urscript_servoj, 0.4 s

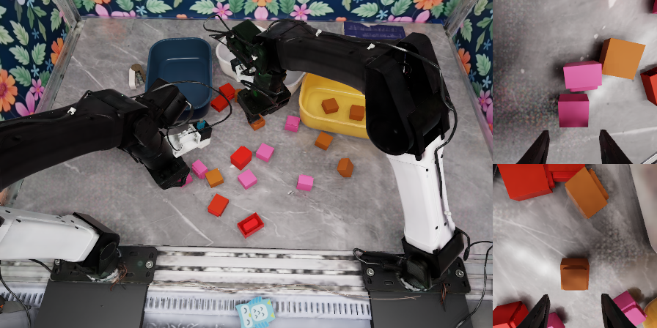R joints 42 127 104 -57 2 8, 352 3 53, 13 9 -99, 57 -82 0, 51. L joints -29 74 40 -47 4 21, 187 186 52, 9 -13 -99, -79 -62 1, 51. Camera -133 20 693, 48 2 -88, 3 -100 0
servoj([0.7364, 2.2181, 1.8130, -0.9926, 0.0282, 0.1314]) # right
rq_move(119) # right
servoj([-0.5080, 1.2863, 0.6936, -0.8145, 0.0695, 0.3744]) # left
rq_move(120) # left

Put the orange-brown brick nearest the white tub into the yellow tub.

servoj([0.7349, 2.2620, 1.7789, -0.9024, 0.0303, 0.1307]) # right
rq_move(117) # right
servoj([-0.5174, 1.3499, 0.6615, -0.7081, 0.0664, 0.3666]) # left
rq_move(117) # left
